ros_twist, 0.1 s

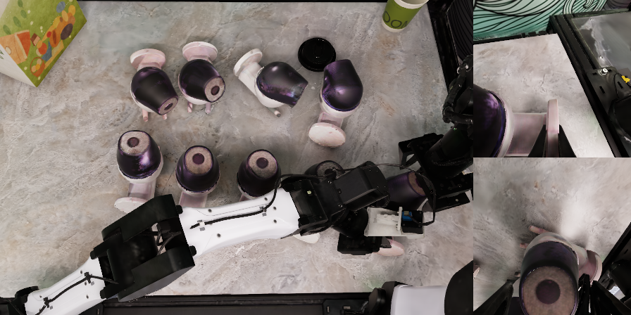R 219 -361 127, -11 5 -99, -96 -26 10, 84. L 132 -312 70, -26 -76 -60, -96 27 7, 12. Camera -1 -21 828, 37 -3 -93, -1 -100 2

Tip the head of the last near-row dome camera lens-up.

right_twist: {linear: {x: -0.009, y: -0.025, z: -0.012}, angular: {x: 0.65, y: -0.15, z: 1.12}}
right_gripper: {position: 0.086}
left_twist: {linear: {x: 0.000, y: 0.000, z: 0.000}, angular: {x: 0.00, y: 0.00, z: 0.00}}
left_gripper: {position: 0.000}
